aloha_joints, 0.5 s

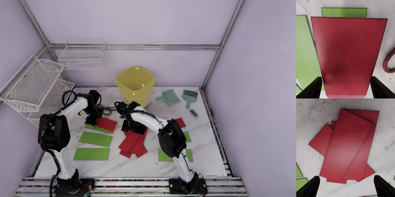R joints 46 121 105 -74 0 57, 279 -5 93, 0 0 -100, -20 -98 0, 88. L joints -8 113 88 -64 0 -85, 372 251 66, 1 0 -100, 97 -23 1, 73. Camera -109 -81 905, 63 -1 -78, 0 -100 1
[-0.136, 1.974, 1.535, -1.123, -0.006, -1.492, 0.78, 0.810, 2.106, 1.830, -1.299, -0.006, 1.002, 0.95]

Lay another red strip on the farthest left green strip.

[-0.134, 1.992, 1.526, -1.118, -0.011, -1.490, 0.73, 0.815, 2.122, 1.842, -1.300, -0.006, 0.986, 0.96]
